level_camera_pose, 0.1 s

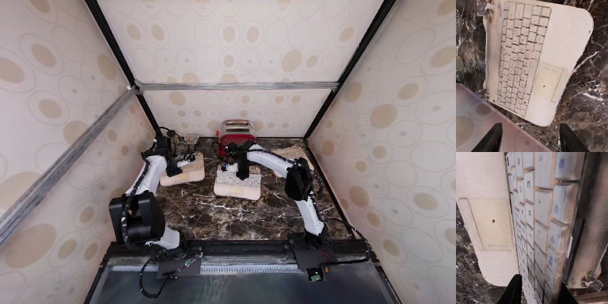R 84 705 405, 5 100 2, 12 -2 99, 28. L -281 643 421, -7 92 38, 36 38 -85, 60. Camera 799, 0 77 64, 100 0 0
R521676351505600502512498599028 L430661355493592538536538415060

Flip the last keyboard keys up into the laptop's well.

R516679354498600505512495599028 L430661355493592539536538415060
